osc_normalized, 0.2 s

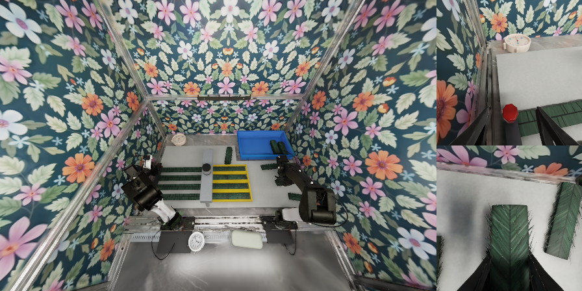R 234 -410 76, 7 -51 -86, -99 -14 1, 38. L 357 509 109, 89 -17 -43, -17 -98 2, 58. Camera -119 63 898, 63 0 -77, -1 -100 0

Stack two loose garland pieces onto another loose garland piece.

[-0.011, -0.023, 0.004, 0.000, -0.002, -0.038, 0.47, 0.000, 0.000, 0.000, 0.000, 0.000, 0.000, -0.27]
